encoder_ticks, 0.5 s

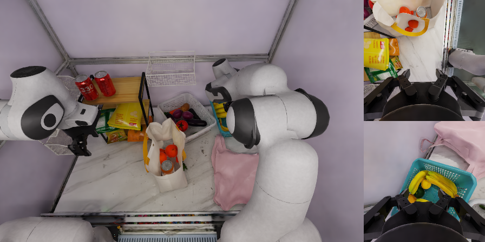R joints 4 28 -5 -99 -29 116 122, 631 -409 171, -11 -47 -88, -49 79 -36, 85. L joints -2 -47 -3 -153 -2 106 43, 304 277 339, 0 0 -100, -100 1 0, 76. Camera -33 -81 881, 63 1 -77, -1 -100 -2
2089,2361,1995,918,1717,3373,3436,85,2030,1515,2016,307,2023,3255,2532,76

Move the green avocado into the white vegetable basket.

2098,2530,1968,1093,1704,3352,3505,85,2030,1515,2016,307,2023,3255,2532,77
